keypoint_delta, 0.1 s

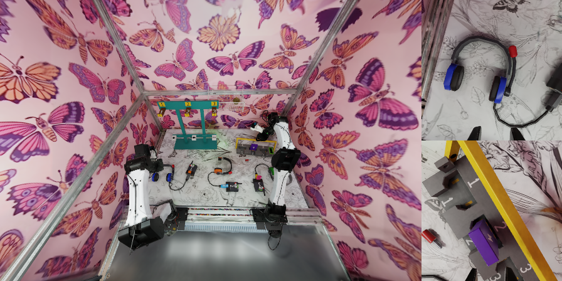R 351 715 590, -29 93 21, 63 2 78, 21. L -337 655 329, -10 91 41, 97 0 25, 23. Camera 872, -2 78 63, 100 2 0

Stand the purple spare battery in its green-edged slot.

R519518492483491490464492491 L500500500504500501496500499
